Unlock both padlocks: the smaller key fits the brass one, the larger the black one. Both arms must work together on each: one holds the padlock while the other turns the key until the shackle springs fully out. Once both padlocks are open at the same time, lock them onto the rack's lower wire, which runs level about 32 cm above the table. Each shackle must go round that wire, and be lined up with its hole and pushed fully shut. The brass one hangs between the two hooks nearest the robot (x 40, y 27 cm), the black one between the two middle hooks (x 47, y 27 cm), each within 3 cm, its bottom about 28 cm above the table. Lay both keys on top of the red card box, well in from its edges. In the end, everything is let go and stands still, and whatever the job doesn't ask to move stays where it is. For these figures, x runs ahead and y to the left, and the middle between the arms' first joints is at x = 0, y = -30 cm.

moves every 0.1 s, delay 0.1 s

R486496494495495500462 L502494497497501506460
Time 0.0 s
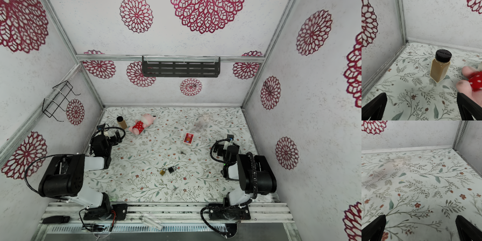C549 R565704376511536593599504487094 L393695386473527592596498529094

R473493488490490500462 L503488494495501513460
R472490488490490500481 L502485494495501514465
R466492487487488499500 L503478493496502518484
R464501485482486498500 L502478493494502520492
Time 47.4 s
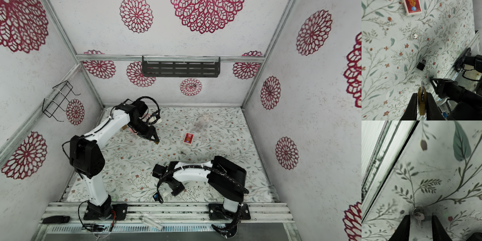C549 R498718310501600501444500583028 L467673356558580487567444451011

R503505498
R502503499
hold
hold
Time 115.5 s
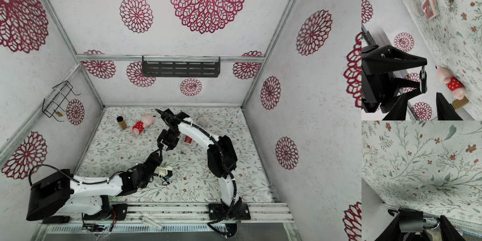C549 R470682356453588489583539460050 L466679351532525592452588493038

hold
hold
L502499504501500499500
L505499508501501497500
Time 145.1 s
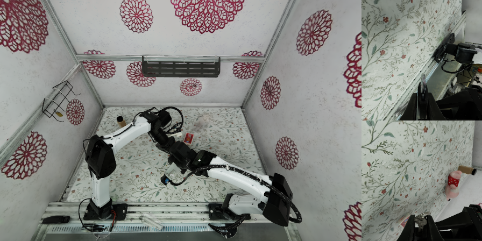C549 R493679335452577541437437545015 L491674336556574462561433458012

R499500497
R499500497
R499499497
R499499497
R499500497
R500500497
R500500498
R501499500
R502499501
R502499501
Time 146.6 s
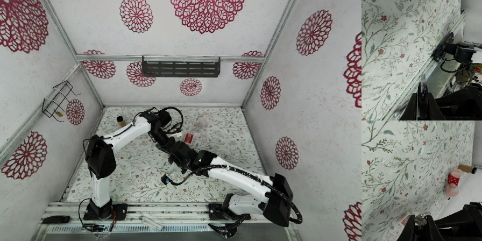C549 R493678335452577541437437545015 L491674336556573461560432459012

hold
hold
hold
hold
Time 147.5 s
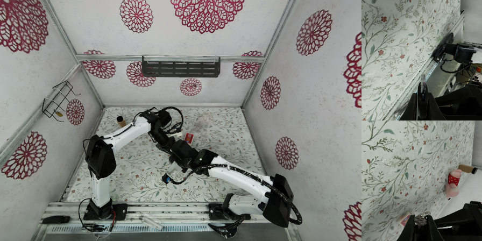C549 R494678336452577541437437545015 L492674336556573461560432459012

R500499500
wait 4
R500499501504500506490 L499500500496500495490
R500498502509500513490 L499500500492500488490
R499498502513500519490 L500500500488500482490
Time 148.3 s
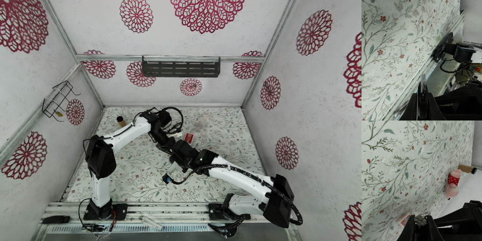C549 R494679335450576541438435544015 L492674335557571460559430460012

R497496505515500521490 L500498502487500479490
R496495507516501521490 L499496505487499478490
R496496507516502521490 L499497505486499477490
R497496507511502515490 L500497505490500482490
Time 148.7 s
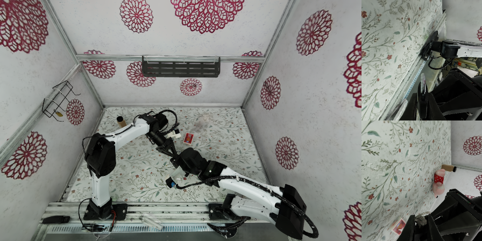C549 R494680335435558549453419534015 L492674335568555451546416470012

R497494507508502510490 L500494504494500487490
R497492506505502506490 L499492504497499491490
R497492506504502505490 L499492504498499493490
R497493505503502504490 L500493503498499494490
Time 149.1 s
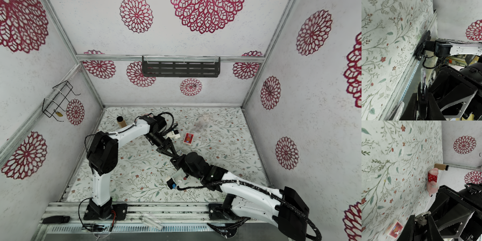C549 R493681335431551552458414529015 L491675335572546448539411475012

R498493505503501504490 L500493503498499495490
R498494504502501504490 L500494502498499495490
R498495503502501503490 L501496502498499496490
R499496502 L501497501498500498490
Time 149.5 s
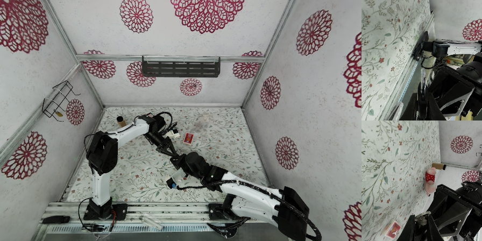C549 R493680336431548553460412527015 L491674336574544449536410475012

R500497502 L502498500
R500498501 L502499500
L502499500
R500498501 L501498500
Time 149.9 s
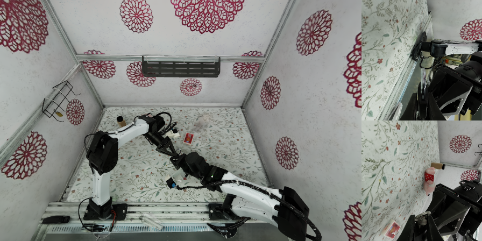C549 R493680336430547554461412527015 L491674336575542448534409476012

R499498501 L501498500
R499498501
hold
hold
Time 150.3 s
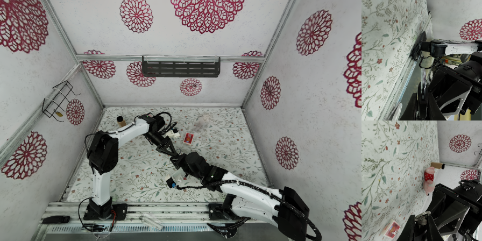C549 R493680337430547554461412527015 L491674336575541448534409476012

R499499500495500494490 L501500499504500506490
R499500499491500488490 L501500499509500513490
R499500499487500482490 L500500500513499519490
R499501497485499479490 L498501500517499523490
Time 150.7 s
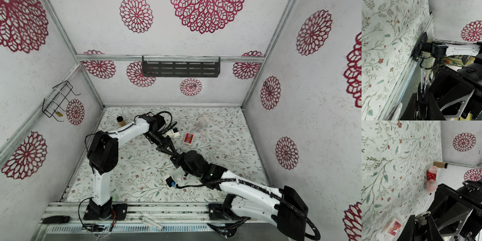C549 R493679337434553554457415532015 L491673337573545449538411475012

R499500495485498478490 L497501498519500524490
R499499494484497478490 L497500497520501525490
R500499493488497483490 L497500496518501521490
R499499493491497489490 L497500496515501516490
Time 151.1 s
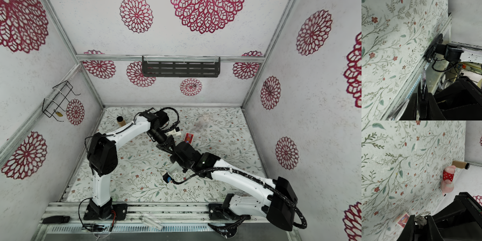C549 R494679337450574545441432544015 L492674338562565456555424466012

R499499493496497496490 L496500496510501509490
R497497495498497499490 L495499497508501505490
R496496496499497500490 L494497499507500504490
R496496496499497500490 L494497499507500504490
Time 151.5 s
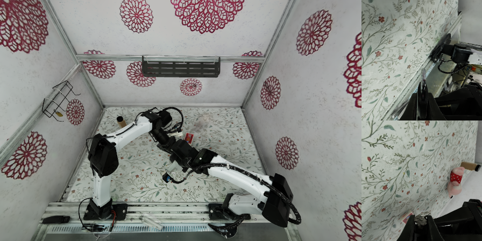C549 R495679337454578542437438547015 L493674337558571459559429462012

R496496497500497500490 L494498499506500503490
R498498497 L496500499504501503490
R500502498 L497504499
R501504499 L499505499
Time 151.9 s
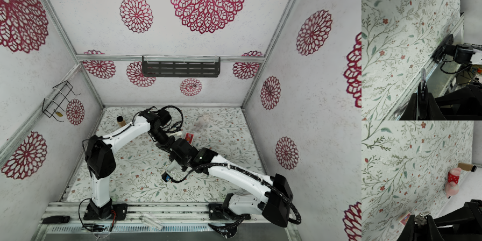C549 R494677336452578541438437547015 L492673337556574463561433458012

R501503499 L499505500
R501503499 L499504500
R501502500 L499503500
R501502500 L499503500
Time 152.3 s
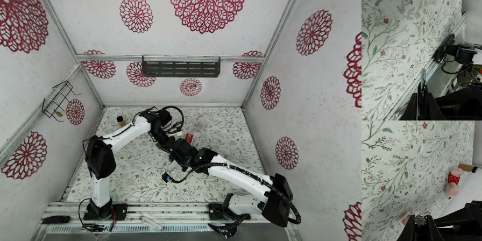C549 R494678336452578541437437546015 L492673336556575463561433458012

R501502500 L499503500
R501502500 L499503500
R501502500 L499503500
R501502500 L499503500
R501502500 L500503500
R501502500 L500503500
L500503501
L500503501
L500502501
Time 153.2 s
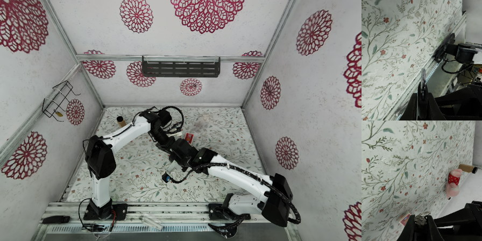C549 R494678336452578540437438546015 L491673336555575463561433458012

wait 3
R500500498499500500490
R499499497499499501490
R498499495
R497499494498498502490 L501500501
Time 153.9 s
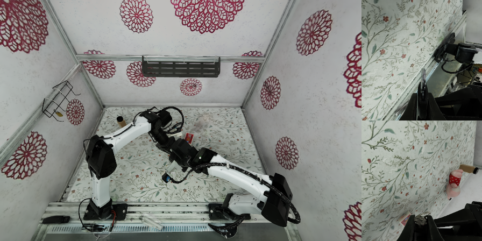C549 R494678336452578540436438546015 L491674336555574462561433458012

R496499492498498502490 L501500502
R495498491497498502490 L502500504
R494498490497498502490 L503500505
R493498489497498503490 L504499507503500499490
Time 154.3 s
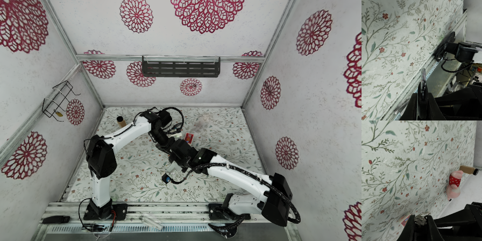C549 R494678335452579539436438546015 L491674335554574460562433459012

R492497488497498503490 L505499508503500499490
R491497487498498503490 L506498511504499498490
R491497487498498503490 L508498512505499498490
R490497486498497503490 L509498514506499497490
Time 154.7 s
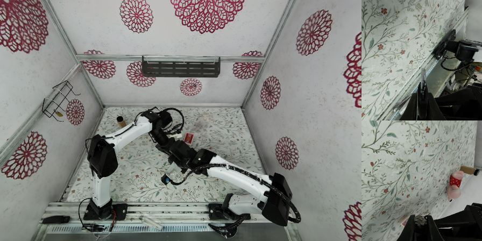C549 R493679334453579539436439547015 L491674334553574458563433461012

R490497487497497503490 L509498515506499497490
R490496488497496503490 L509498515507499496490
R490496488497496504490 L509498515507499496490
R490496488497496504490 L509498515507499496490
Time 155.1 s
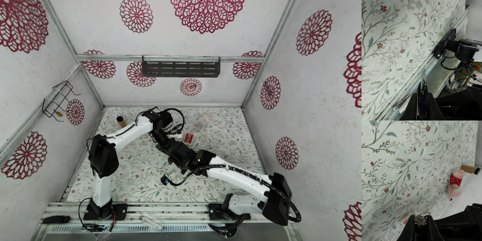C549 R493679334454579540436439547015 L491674334552574457563433462012

R490496488497496504490 L509498515507499496490
R490496488497496504490 L509498515507499496490
R490496488497495504490 L509498515507499496490
R491496489497495504490 L509498515508499495490
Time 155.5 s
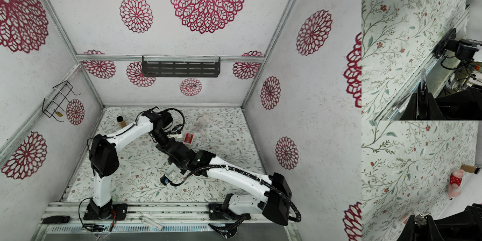C549 R493679334454579541436439547015 L491674334551574456564433462012

R491496489496495504490 L509498515508499495490
R491496489497495504490 L509498515508499495490
R492496490497495504490 L508498514509499494490
R492496491497496504490 L508498513510499494490
R492496492497496504490 L508498512511499493490
R492496492497496504490 L507498511512499493490
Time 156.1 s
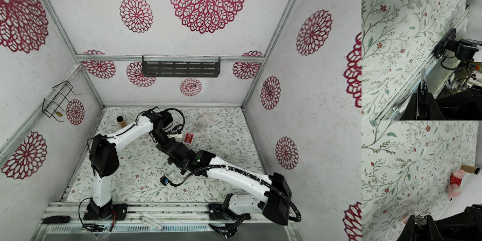C549 R493679333455579540436439547015 L491674334552574457563433462012

R491495491497496505490 L505497512513498493490
R489494491497496505490 L504496511512498494490
R488494490497496505490 L504496511511498495490
R488494490498496505490 L504496512510498496490
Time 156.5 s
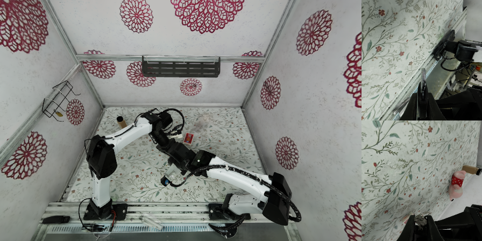C549 R493679333455580540435440547015 L492675334554573459561432460012

R488494490498496505490 L504496512510499496490
R488494489498496505490 L504496512510499496490
R488493490498496505490 L504496512510499496490
R488493491498496505490 L504496512510499496490
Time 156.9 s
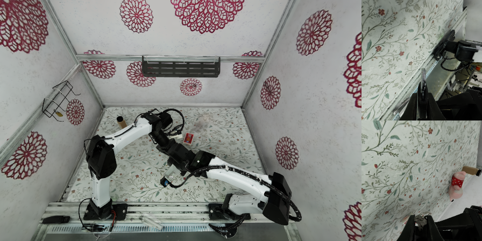C549 R493679332455580539435440547015 L492675334554573459561432460012

R489493492498496505490 L504496513510499496490
R489493493498497505490 L504496513510499496490
R497494503500501503490 L498495504505499499490
R502495509502504502490 L495495498
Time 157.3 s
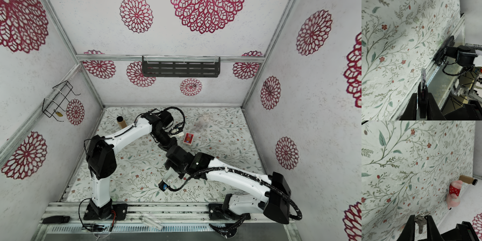C549 R489679327449580533434439545015 L494676338558574465559433455012

R502495509502504501490 L493495495
R502496507502503500490 L494495495
R503497507502503500490 L495496495
R503497506502503500490 L496499496
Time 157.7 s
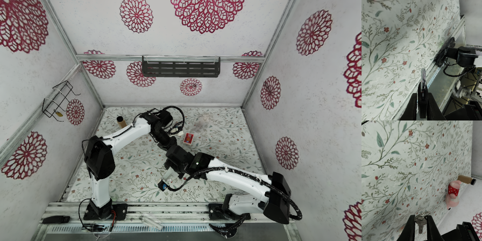C549 R489678328448579534435439545015 L494675338558574467559434454012

R503498505 L498501496
R502498503 L499502497
R501499502 L500501498
L500501499
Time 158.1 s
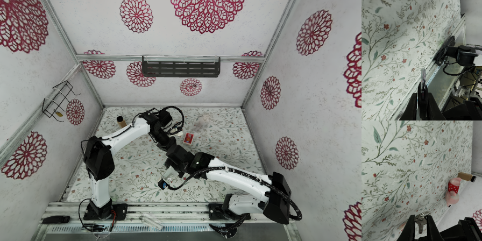C549 R489678329450579536436438546015 L493674337557575466560434455012

hold
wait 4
R498499496 L490495509502498501490
R496500494 L478490518504496502490
R495500493 L476489521505496503490
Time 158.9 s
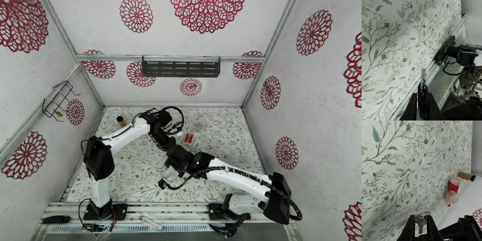C549 R489678329450578536437438546015 L492674337557575466561434456012

R499502502496506500490 L475487529509494504490
R503505511492512501490 L477486532512493506490
R504507513492512500490 L482488527511494505490
R507514515489514499490 L481490532513492507490
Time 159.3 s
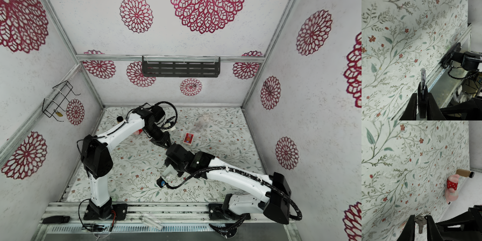C549 R489676330449577538442437551015 L484673346555579475568439458012

R508518515487515499490 L479492536514489508490
R507516512488514499490 L482492533513490508490
R507516513487515499490 L480490538514487508490
R507516513486515499490 L479488542515486508490
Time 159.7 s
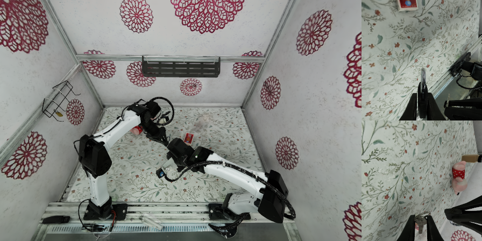C549 R491678336454579540452440564015 L479673354550585486576449460012

R507515511487514499490 L482488539514487507490
R508517511487515499490 L478487541515486507490
R508518511486516500490 L477488543515485507490
R507517510487514499490 L479488539514487506490
